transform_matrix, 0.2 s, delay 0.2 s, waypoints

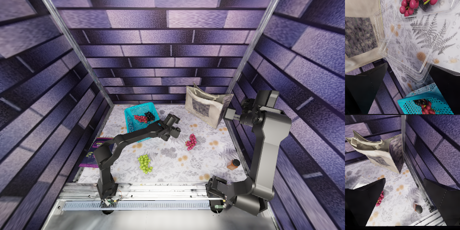R 281 -414 369, 64 -25 -73, -37 -93 0, 86. L 378 -73 129, 58 -36 -73, -55 49 -68, 86. Camera -52 -69 795, 64 0 -77, 1 -100 0
right matrix: 0.679 -0.366 0.637 0.281 -0.269 -0.931 -0.247 -0.414 0.683 -0.004 -0.730 0.369; gripper: 0.086
left matrix: -0.598 -0.552 0.580 0.378 -0.797 0.488 -0.357 -0.073 -0.087 -0.676 -0.732 0.129; gripper: 0.086

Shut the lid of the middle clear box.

right matrix: 0.681 -0.358 0.639 0.281 -0.263 -0.934 -0.243 -0.414 0.684 -0.003 -0.730 0.370
left matrix: -0.625 -0.528 0.575 0.339 -0.775 0.510 -0.373 -0.117 -0.096 -0.679 -0.728 0.188
